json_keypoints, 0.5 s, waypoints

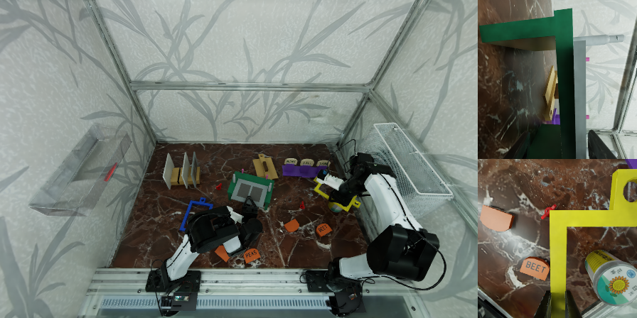R 272 -328 168, 16 18 -97, 74 -67 0, 12. L 306 12 67, 99 -3 -14, 13 -9 99, 52. Camera -115 62 886, 64 -1 -77, 0 -100 1
{"right": {"points": [252.1, -349.3, 284.3, 259.6, -317.4, 167.7, 283.6, -339.0, 167.8]}, "left": {"points": [186.8, 16.3, 83.3, 310.4, 8.9, 102.7, 300.8, 15.8, 31.2]}}

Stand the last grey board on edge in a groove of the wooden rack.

{"right": {"points": [252.2, -349.1, 284.3, 264.3, -321.4, 167.7, 279.1, -334.7, 167.8]}, "left": {"points": [184.8, 11.3, 103.2, 307.3, 18.5, 128.7, 301.0, 18.6, 56.7]}}
